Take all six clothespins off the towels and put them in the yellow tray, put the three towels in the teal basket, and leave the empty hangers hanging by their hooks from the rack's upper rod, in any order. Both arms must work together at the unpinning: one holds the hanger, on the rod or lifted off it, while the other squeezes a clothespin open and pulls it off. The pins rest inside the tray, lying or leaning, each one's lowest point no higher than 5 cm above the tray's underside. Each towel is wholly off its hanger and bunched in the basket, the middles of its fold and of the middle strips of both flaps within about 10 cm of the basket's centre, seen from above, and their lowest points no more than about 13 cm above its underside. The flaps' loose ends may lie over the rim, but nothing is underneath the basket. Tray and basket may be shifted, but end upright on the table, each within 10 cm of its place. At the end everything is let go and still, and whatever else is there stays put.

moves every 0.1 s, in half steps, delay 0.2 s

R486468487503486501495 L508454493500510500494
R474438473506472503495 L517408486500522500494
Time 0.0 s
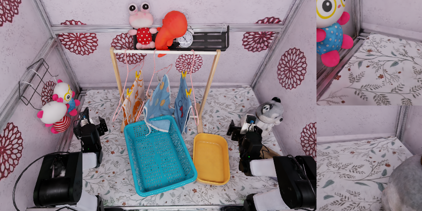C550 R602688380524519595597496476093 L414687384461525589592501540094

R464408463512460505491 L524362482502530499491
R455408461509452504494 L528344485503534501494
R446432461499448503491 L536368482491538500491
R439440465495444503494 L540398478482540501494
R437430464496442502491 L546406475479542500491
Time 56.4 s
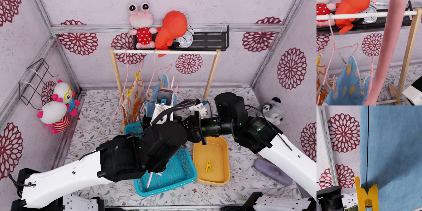C550 R509632331408538510537593493013 L507606340520516597598501480004

R500508500
R500506500
R498502501498504483490 L498498501498500492497
R497496499494508469490 L495498503497500490497
R498484496495510457490 L490498503497500486497
R500482496494510453490 L489498501496500484497
R503486494494510448490 L492500498494504481497
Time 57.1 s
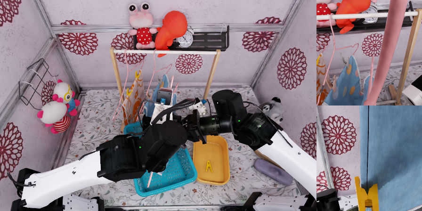C550 R508631331412545511544589490013 L506606341519516597598501481004

R509488491494512448490 L496502497492506477497
R518484490497510458490 L495504498493506479497
R527482487499508469490 L499506498493506479497
R530480488499506482490 L502506499493506483497
R526472485501502493490 L497508499495504491497
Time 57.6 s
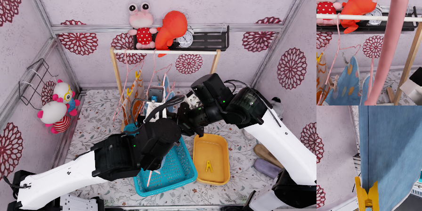C550 R507629332431571513569570483013 L504605341519516597598492482004

R520472487 L494510501
R514468488 L488510502
R512464489504498507490 L485510502497498506497
R511460487505496509490 L481510503498498508497
R508460486505496509490 L482512501499498510497
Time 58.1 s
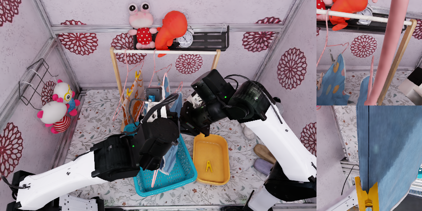C550 R512628330438578513575563479013 L506605341525515596596482478004

R507462487506496511490 L483512502500496512497
R505466488504496511490 L484516504499496514497
R507468487504496511490 L489518504500496516497
R507468487504496511490 L489516504500496516497
R507468487504498511490 L490516503500496516497
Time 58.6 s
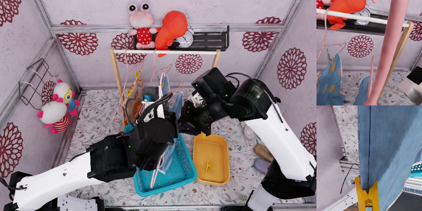C550 R512627330439578513576562480013 L506604340526515595595479477004

R505468488504498511490 L493514504501496513497
R505468488504498511490 L495510503500496509497
R506470490504498511490 L496506502499496507497
R502476492505498509490
R497482495504498507490 L506498499
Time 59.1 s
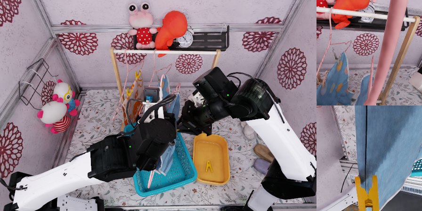C550 R513626330438578513575563480013 L504606341524517596597485479004

R491492500 L509496500
R490500503 L511494499500502496497
R490502503 L511494499500502496497
R491502505 L509496500500502496497
R491502505 L506498499
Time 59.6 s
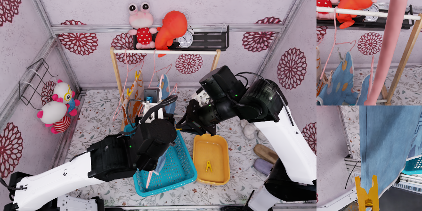C550 R514623328436575514573566482013 L503606341522517596597487480004

R494502506 L506498499
R494504506 L506498499
R496504505 L504498500
R496504502
R498504501
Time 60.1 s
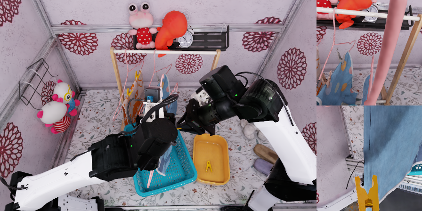C550 R513622329435575515573566482013 L504606341522517596597487480004

hold
hold
hold
hold
hold
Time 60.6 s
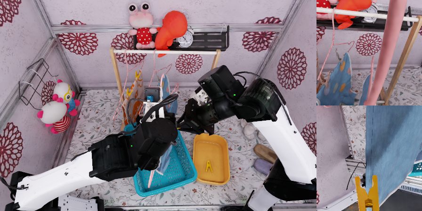C550 R513623329435575514573566482013 L504606341522517596597486480004

hold
hold
hold
hold
hold
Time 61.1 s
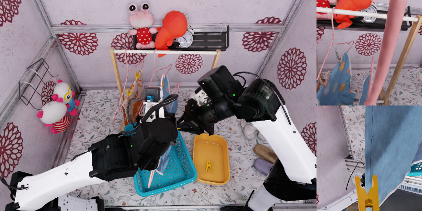C550 R513623329436575514573566482013 L504606341523517596597486480004

hold
hold
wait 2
R530496492502498515490
R558492484505496529490
R556482481506494531490
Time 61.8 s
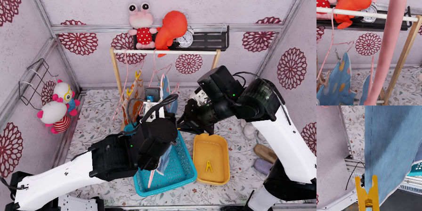C550 R513624329436575514573566482013 L504606341523517596597486480004

R551474488517498532490
R539492497519500526490
R549532505513506516490
R535520510511504512490
R531516510514506508490
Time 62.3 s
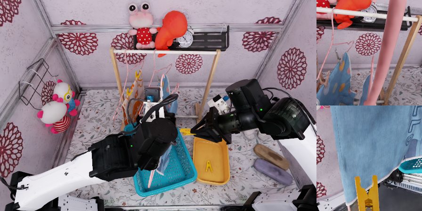C550 R527628326428567518564574479013 L504606341523517596597486480004

R531526515514510504490
R544550517511518496490
R536534515511514496490
R536532519514514492490
R539540524515516490490
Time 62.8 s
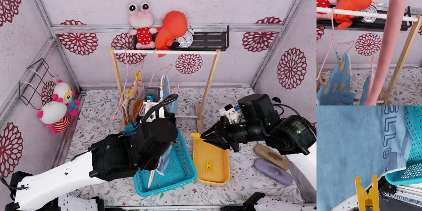C550 R535637328430566526562575476013 L504606341523517596597486480004

R549562523512518484490
R538546520510514485490
R537544521513510482490
R535550522513508479490
R544570521512510473490
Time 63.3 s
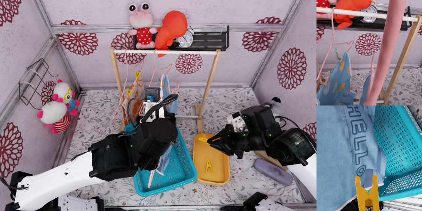C550 R543648329438570535564571472013 L504606341523517596597486480004

R537550518511508478490
R534548520513506474490
R535552522513504470490
R537564521511504466490
R538572520511502462490
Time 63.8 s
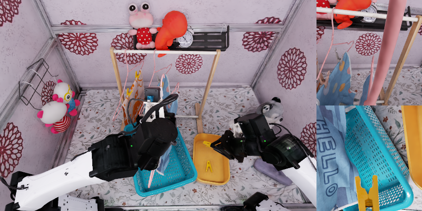C550 R550660332450577540573562471013 L504606341523517596597486480004

R536572519512500459490
R529560516512498464490
R533560518511498462490
R534566520512498459490
R531560519509498463490
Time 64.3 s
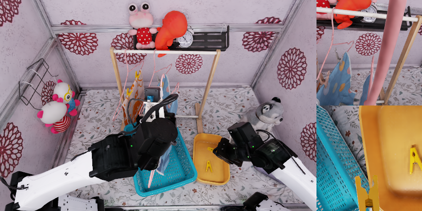C550 R556675333468585542584545471013 L504606341523517596597486480004

R530566518509498463490
R529568520510500465490
R526566518509500467490
R520562516509500475490
R514550517508500482490
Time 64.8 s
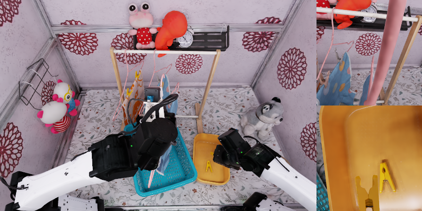C550 R562690335487589543593527474013 L504606341523517596597486480004

R510544515509500488490
R507532512506500490490
R504526511508498493490
R501520511506498494490
R504522507504498495490
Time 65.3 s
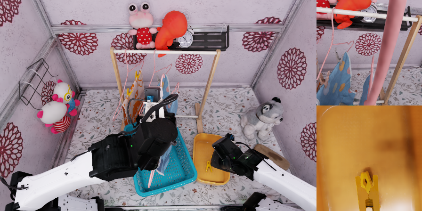C550 R564701336494589545595519474013 L504606341523517596597486480004

R503520505503498494490
R503518505502500495490
R504518503502500495490
R504518503
R505518502
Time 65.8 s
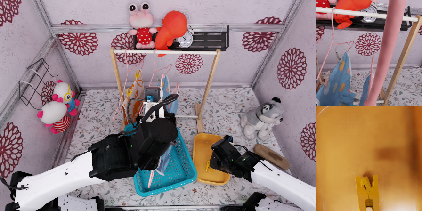C550 R564705337494589546595520474013 L504606341523517596597486480004

R505512502
R505506502
R505502502
R505502502502500495490
R506504499501500493490
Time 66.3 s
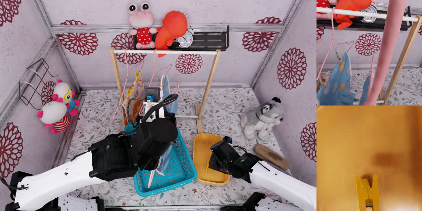C550 R564707337494588546595520475013 L504606341523517596597486480004

R506504499499500494490
R505502497
R505502497
R504500498
hold
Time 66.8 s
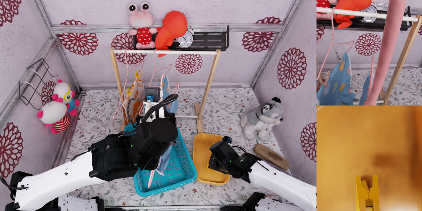C550 R564708337495588547595518475013 L504606341523517596597486480004

hold
hold
hold
hold
hold
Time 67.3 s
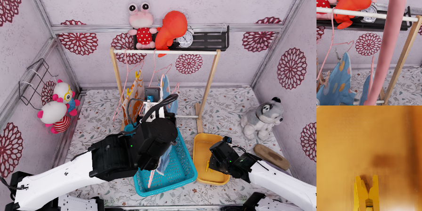C550 R564708337496589546595517474013 L504606341523517596597486480004

hold
R499498503501500502530
R498498501501500502530
R498498501501500502522
hold
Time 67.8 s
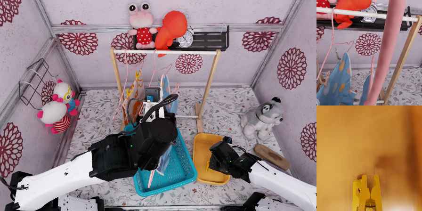C550 R565708337496589546595517475030 L504606341523517596597486480004

hold
hold
R495468496
R493438492
R491412489
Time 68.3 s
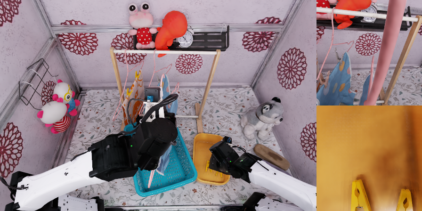C550 R565708336497589546595517475041 L504606341523517596597486480004

R493432488
R500442479498502496500 L503502510501494502497
R505444472497502495500 L509502520499488503497
R501424472500502496500 L514504529500482504497
R503436480 L513508527499482507497
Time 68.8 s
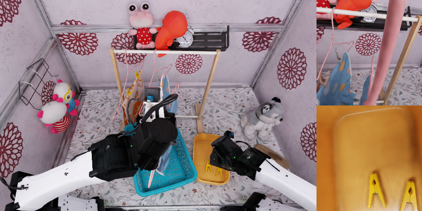C550 R562694336494587548595520477041 L504606341522517596597486480004

R499438478511502499500 L512516530499480510497
R498442471517498498500 L509514534500476512497
R492434473522496499500 L509510536500474509497
R487426477534496504500 L510514543500470512497
R487430480540496503500 L512518546499466514497
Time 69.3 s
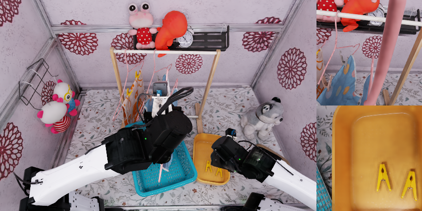C550 R558681331490584553596521484041 L507605346513517598599487489004

R484438479546494504496 L512518551500462516497
R485436485550496507500 L512522551499462519497
R485438490550498509495 L507526551500460521497
R484442493553498509500 L505524550500460521497
R484446493553498509500 L496524534499470519497
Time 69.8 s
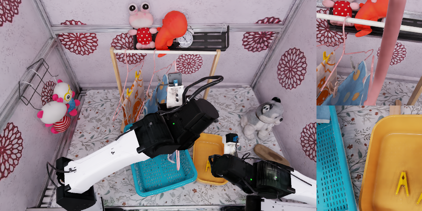C550 R552669325478568570596527504037 L512605355495518598599491507004

R483448494554498511500 L486526517499480519497
R477446492555498513500 L479524503497488520497
R472444490556496515500 L483512502502490515497
R464442488554496516495 L488510502501492513497
R457442487556494515495 L490508503501492511497
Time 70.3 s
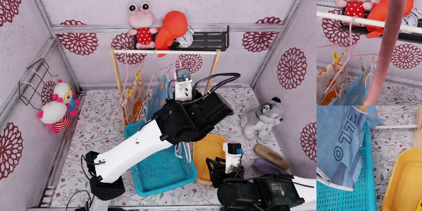C550 R546659321466543584593528524035 L513607360482519597598494519004

R440448487553494514500 L493508504500494509497
R428454485548494512500 L498508505501496506497
R429454487539496513500 L503510505500498504497
R430456486528496514500 L506508503
R440462487521496513500 L505504502
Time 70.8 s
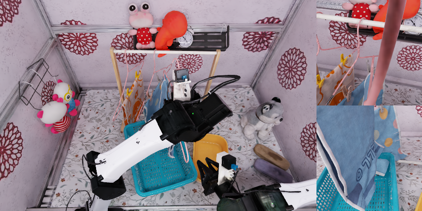C550 R535654318457515589589521540031 L511607360479517596598498522004

R449468490515496515500 L505502502
R459474493511498512500 L504500503
R468480495509498511500 L504502503
R475482496507498512500
R479490495505496509500
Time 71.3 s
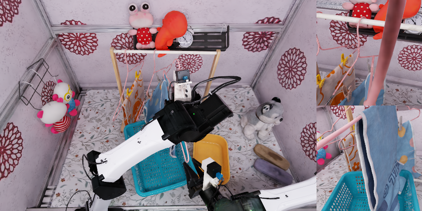C550 R523651316454502589588517545031 L512608360478517596597498522004

R479494495504496507500
R479496495504496507500 L497496499
R477498495505496504500 L497496499
R482500496504496503500 L496496497
R490500499 L498498496
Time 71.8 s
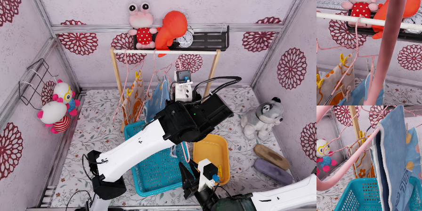C550 R520649315454498589587518546031 L512609361478517596597499522004

R495498498 L499498498
R496502500 L496496497
R496504500 L499498498
R496504500 L497498499
R496504500 L499498498
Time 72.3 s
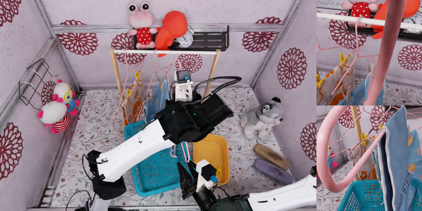C550 R519648315454497589587518546031 L512609361478517596597499522004

R495504498 L499498498
R496504497 L499498498
R497502499
L497498499
L499498498
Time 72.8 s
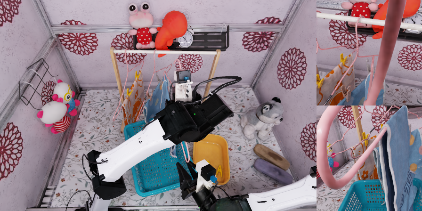C550 R518649315453496588586519547031 L512609361478517596597499522004

hold
hold
hold
hold
hold
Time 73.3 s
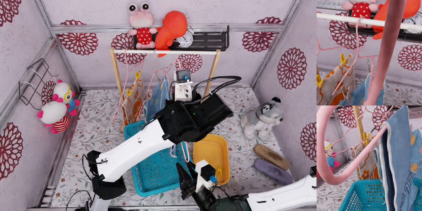C550 R518649315453496588586519547031 L512608360478517596597499522004

hold
R505506522502492499500
R509512545504484498500
R509518561505474497500
R499516556507466496500
R483514528506466494500
R469516515507462492500
R465514508507460492500
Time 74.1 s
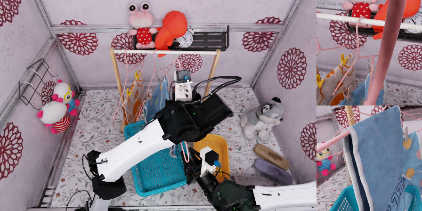C550 R523651328449495586584518551031 L512608360478517596597499522004

R471514514506464494500
R478506505505470497500
R476500497504472500500
R477498496505474502500
R480498502505478502500
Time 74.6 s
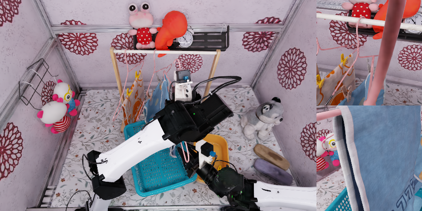C550 R519656333435497576575512564031 L512608360478517596597499522004

R481500503505480502500
R480498502505480502500
R483496502506480503500
R486492499506484503500
R490490494505488504500
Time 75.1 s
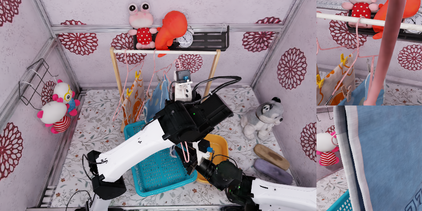C550 R517657335428497569569510572031 L512608360478517596597499522004

R492486490505492504500
R496486493503496505500
R498488496503498505500
R498488496503498505500
R499488498
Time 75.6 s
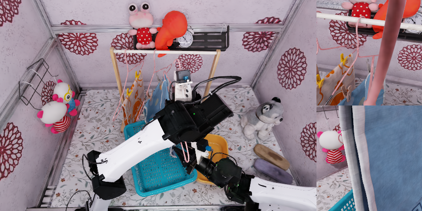C550 R515658335424497565565510576031 L512608360478517596597499522004

R499492498
hold
hold
hold
hold
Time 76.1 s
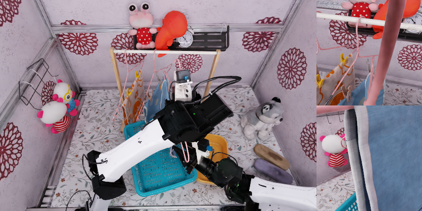C550 R515656335424494565564510576031 L512608360478517596597499522004

hold
R500502509
R501502518
R501500518
R497498515
R494492510
R494490515
R494486515
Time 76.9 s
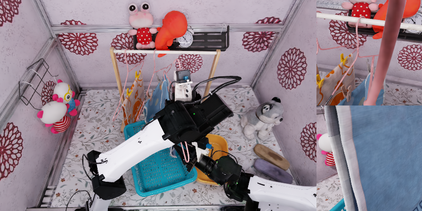C550 R516658337424496565565510576031 L512608360478517596597499522004

R493482516
R493480516
R493478513503500505500
R495478507503500505500
R495478503501500506500
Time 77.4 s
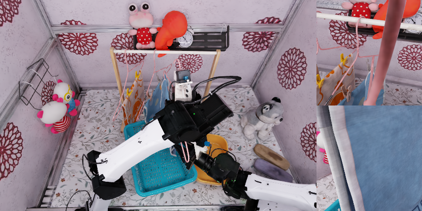C550 R515659340424497565565509576031 L512608360478517596597499522004

R495478503
R495478503
R497482504
R498490501
hold
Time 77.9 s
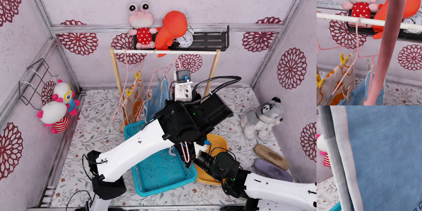C550 R515657340424495565564510576031 L512608360478517596597499522004

hold
hold
hold
R505500502
R513500502
